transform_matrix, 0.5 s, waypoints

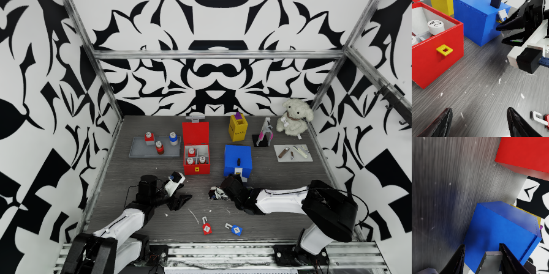R 295 -60 56, 80 7 -60, 56 29 78, 38. L 232 150 73, 45 -76 -47, -80 -58 16, 64. Camera -128 72 892, 63 -1 -78, -1 -100 1
right matrix: -0.225 0.560 0.797 0.295 0.956 0.286 0.069 -0.060 -0.189 0.778 -0.600 0.056; gripper: 0.038
left matrix: 0.391 -0.803 0.451 0.232 -0.309 -0.576 -0.757 0.150 0.867 0.156 -0.473 0.073; gripper: 0.064

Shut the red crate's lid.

right matrix: -0.232 0.513 0.827 0.291 0.946 0.318 0.068 -0.058 -0.228 0.798 -0.558 0.064; gripper: 0.047
left matrix: 0.394 -0.802 0.448 0.231 -0.310 -0.575 -0.757 0.150 0.865 0.160 -0.475 0.073
